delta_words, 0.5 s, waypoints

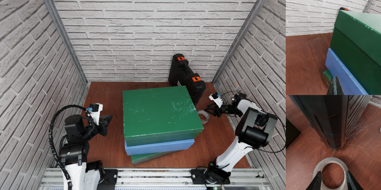R 451 768 512, -61 64 47, 67 11 74, 44. L -159 594 338, 53 34 78, 85 -25 -47, 0. Camera 883, 1 78 63, 100 -1 0

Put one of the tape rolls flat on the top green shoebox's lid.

R right 12 down 23 away 19 tipaway 2 ccw 1 tipright 5 open 1 L right 0
